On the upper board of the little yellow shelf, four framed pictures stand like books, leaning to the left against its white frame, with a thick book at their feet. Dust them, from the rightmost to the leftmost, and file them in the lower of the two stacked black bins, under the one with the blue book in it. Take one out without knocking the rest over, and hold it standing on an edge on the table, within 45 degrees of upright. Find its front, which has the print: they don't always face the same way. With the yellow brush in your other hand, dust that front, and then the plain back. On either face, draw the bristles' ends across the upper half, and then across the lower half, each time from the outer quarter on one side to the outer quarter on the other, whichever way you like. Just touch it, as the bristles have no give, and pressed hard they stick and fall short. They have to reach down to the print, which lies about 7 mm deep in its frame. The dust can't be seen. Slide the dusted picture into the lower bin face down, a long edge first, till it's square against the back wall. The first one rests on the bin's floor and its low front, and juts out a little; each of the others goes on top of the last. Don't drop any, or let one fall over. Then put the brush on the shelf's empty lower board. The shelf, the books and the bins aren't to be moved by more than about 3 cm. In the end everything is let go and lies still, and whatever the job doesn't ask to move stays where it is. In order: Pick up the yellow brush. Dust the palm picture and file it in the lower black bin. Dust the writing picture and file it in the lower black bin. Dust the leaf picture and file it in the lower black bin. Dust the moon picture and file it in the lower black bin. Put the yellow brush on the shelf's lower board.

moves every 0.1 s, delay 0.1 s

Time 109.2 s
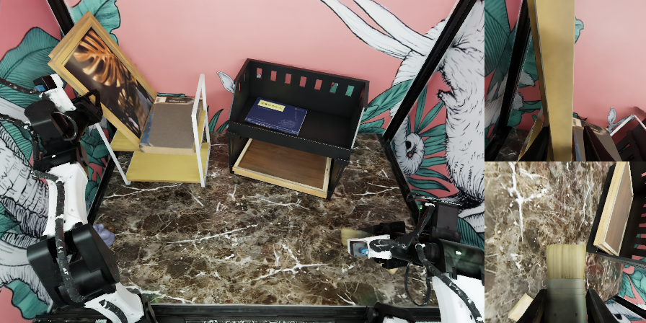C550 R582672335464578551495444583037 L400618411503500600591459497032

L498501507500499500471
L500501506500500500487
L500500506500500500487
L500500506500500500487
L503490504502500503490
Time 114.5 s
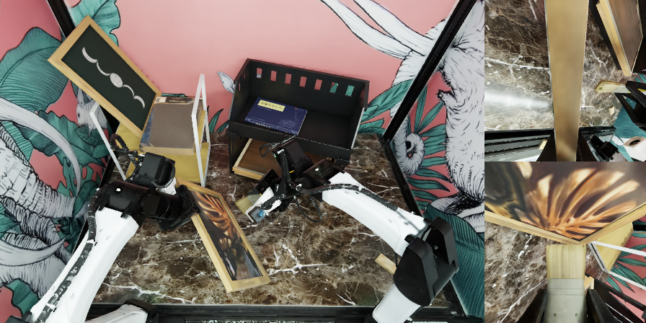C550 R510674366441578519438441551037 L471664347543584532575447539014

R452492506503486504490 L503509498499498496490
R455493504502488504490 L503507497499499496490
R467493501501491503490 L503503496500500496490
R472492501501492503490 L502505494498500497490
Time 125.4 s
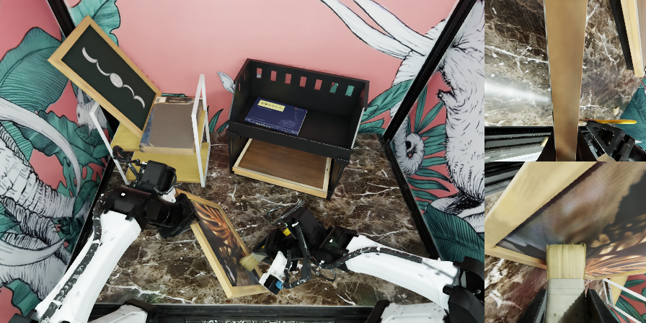C550 R515694331432573512434433534037 L470671345543586527574449544014

R523516482497502494490 L501501502
R523510496497502493490 L501501502
R523507503496502492490 L501500502
R522506506496501492490 L501500502
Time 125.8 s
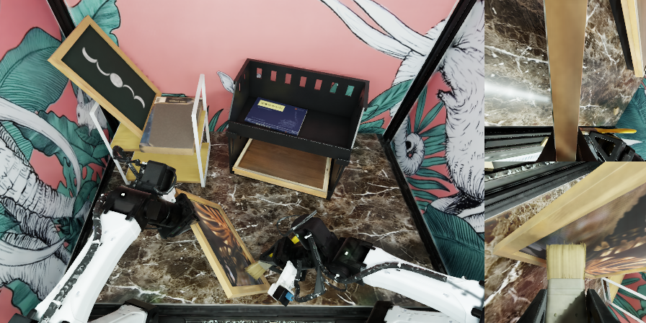C550 R520692326432572513435432534037 L470671345543586527574449544014

R516503504497499493490 L501500502
R511500500497497495490 L501501502
R508499497497497496490 L501500502
R507500496497497496490 L501501502
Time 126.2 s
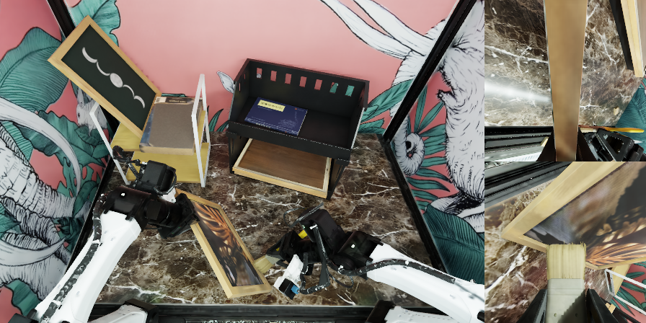C550 R524689329434574514434434536037 L470671345543586527574449544014

R507500497497497496490 L501500502
R506501497497498496490 L501500502
R506501498497498496490 L501501502
R506501497497498496490 L501501502
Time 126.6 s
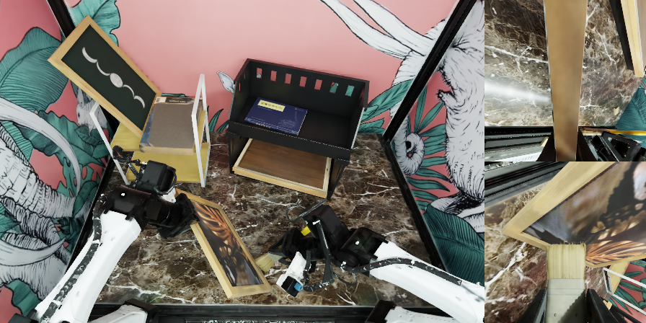C550 R525686329434574514434434536037 L470671345543586527574449544014

R505503498497498496490 L501501502
R505506497497498496490 L501500502
R504509497497498496490 L501500502
R504510497497499496490 L501501502
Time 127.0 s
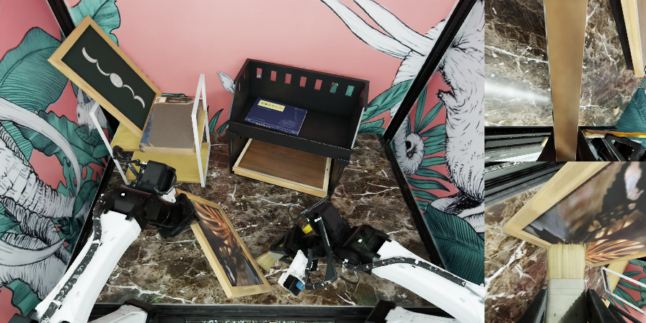C550 R526685330434574513433434535037 L470671345543586527574449544014

R503509497497499497490 L501500502
R503509497497499497490 L501500502
R502508498497499497490 L501501502
R502508498498499497490 L501500502
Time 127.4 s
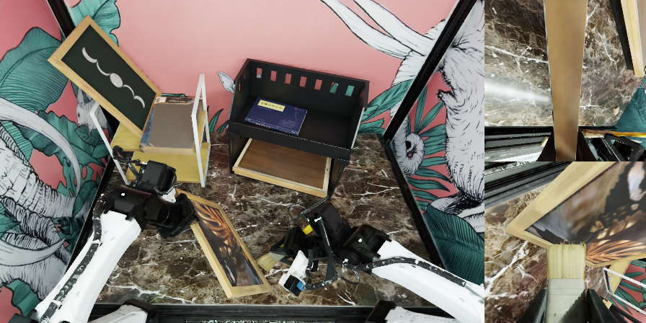C550 R526685329435575512433435536037 L470671345543586527574449544014

R501506499 L501500502
R500503500 L501500502
L501501502
L501500502
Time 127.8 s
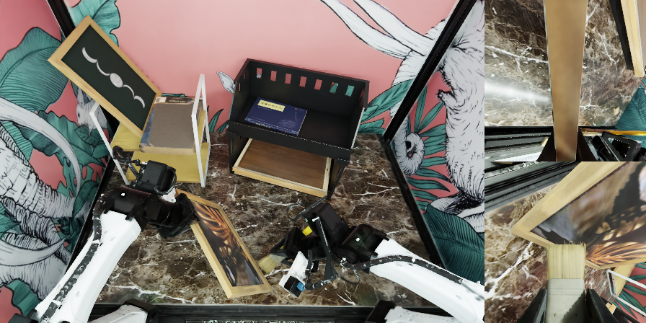C550 R527687329436576511431437536037 L470671345543586527574449544014

L501500502
L501501502
L501500502
R505497503500501500490 L501491502
R510495506500503500490 L501481502
R517491510499505501490 L501468502
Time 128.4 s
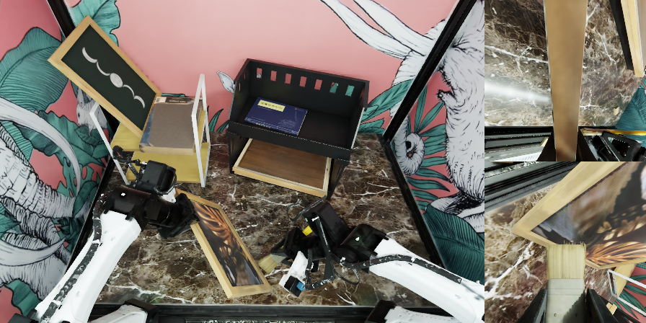C550 R527687329437577511431438537037 L470671345543586527574449544014

R520488511499506501490 L501455501
R523485511499506502490 L502447496503498497490
R524485510498506502490 L507441495507498493490
R526486509497506501490 L514436497511497488490
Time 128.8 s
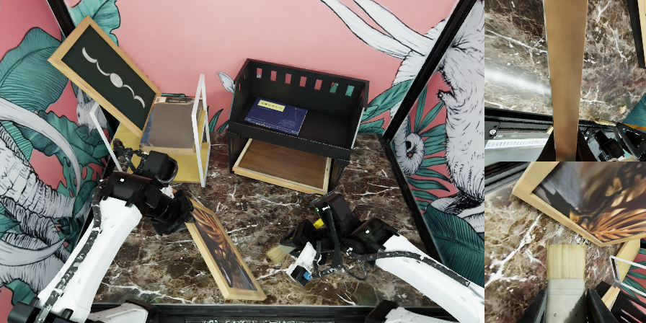C550 R534684335437576516435438543037 L468666341537591517577460550014

R526487508496506501490 L519432499515497485490
R525487506496506501490 L523430500518496482490
R524488504495506501490 L526429500520496480490
R521489502495505501490 L527428500521497478490
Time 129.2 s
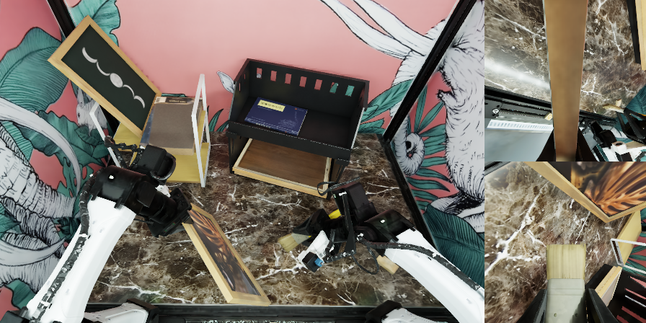C550 R543680340439576520440438551037 L469656336538591516574460554014

R520489501495504501490 L528427502523498476490
R518491499495503501490 L528428505525501476490
R516494498495503500490 L530429506527505477490
R513497496495503499490 L529431509530512480490
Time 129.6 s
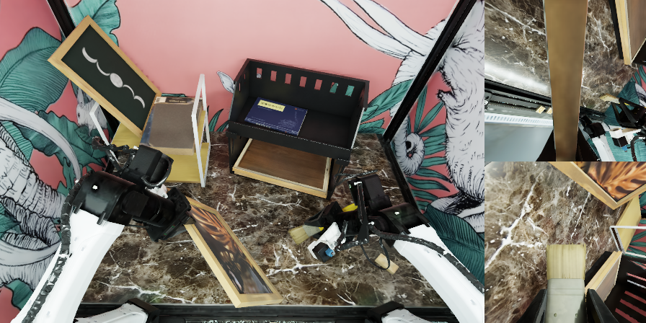C550 R550675344440576523445439557037 L472648332543588522570452553014

R512498496496502498490 L528433511533517482490
R511498497498502497490 L523440513543533491490
R511498498500502496490 L521445513552548499490
R509499499501502495490 L521447513560560505490
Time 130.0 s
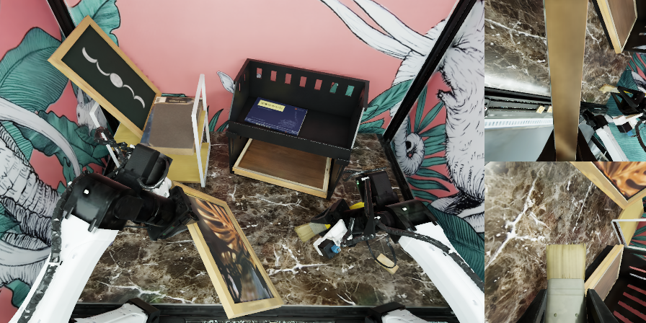C550 R553674344442577524446441559037 L475643331547585525578447534014

R510499501503503493490 L520447513565566508490
R509497504506503493490 L520448514567569510490
R508496505508503492490 L520448514568570511490
R505494509510502494490 L519449514569571511490
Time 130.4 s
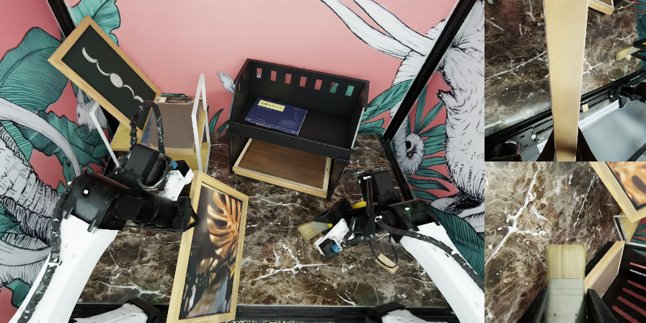C550 R555673345445579527445441559037 L475643331547585524586462466014

R501492512511501495490 L519448514569572511490
R496491517512500498490 L519449514569572512490
R492489520513499500490 L519449514570572512490
R486487524512497505490 L518449515570571512490
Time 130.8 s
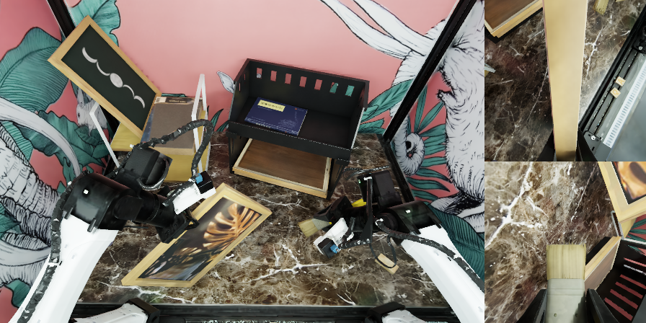C550 R555672347447578533443439554037 L475643330548585523544500410014

R481487527511495508490 L518449515570571512490
R471486528508491514490 L518449515570571512490
R463482527506487519490 L518449515570572512490
R456481524503484520490 L520461511561560508490
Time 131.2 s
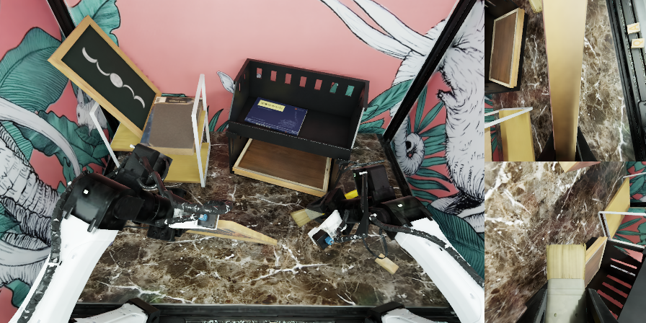C550 R549670354440572535445432548037 L475643330547585523475538411014

R452481520502483519490 L523473507551548505490
R451484516500484515490 L526486506541533501490
R449487511499484511490 L527491510535521497490
R450489509497487506490 L530492518531510492490
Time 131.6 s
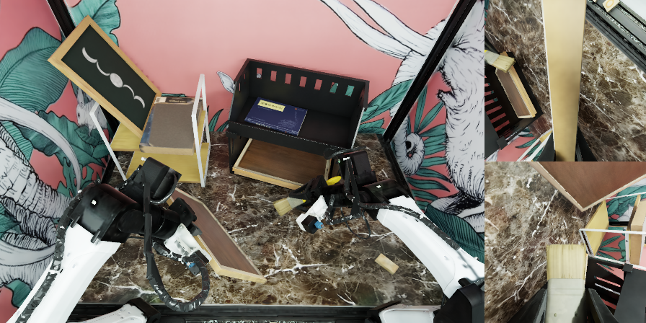C550 R536668361426563524449425541037 L477650324544588518431546444014

R451492509496490502490 L534490524529503487490
R453495508496493498490 L538487527527499482490
R456500507495496495490 L541485528525496478490
R459506507495499492490 L537479529522496477490
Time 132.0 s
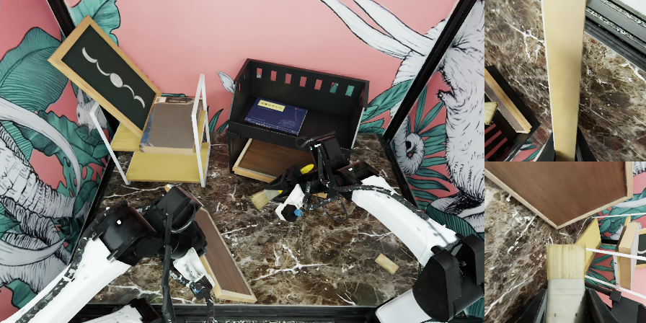C550 R520665365422561513446424535037 L479665320537591518421541454014

R461511508495501490490 L532474529520496478490
R462513508496502489490 L529473527517497479490
R463514509497503489490 L527473526517498481490
R464515509498504489490 L525477524515499483490
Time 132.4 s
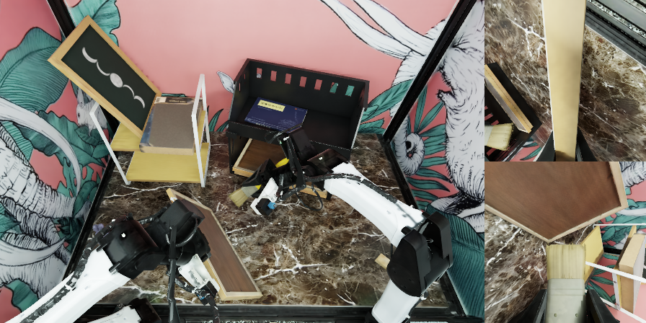C550 R505666368426567508439428534037 L481669321540588524424547454014

R466516509498504490490 L522479521513499485490
R478514506498504492490 L521478520512499486490
R481513506498504493490 L518482517510500489490
R484511505499504494490 L516485515508500491490
